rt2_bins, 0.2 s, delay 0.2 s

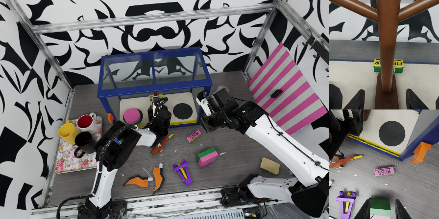R 266 -158 233, 45 21 -87, 42 -91 0, 34. L 468 37 90, 96 7 -26, 7 -100 0, 52. Camera -93 30 889, 56 -4 -83, -10 -99 -3

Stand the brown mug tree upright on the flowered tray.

0 128 128 128 128 128 128 165 139 126 125 128 128 128 114
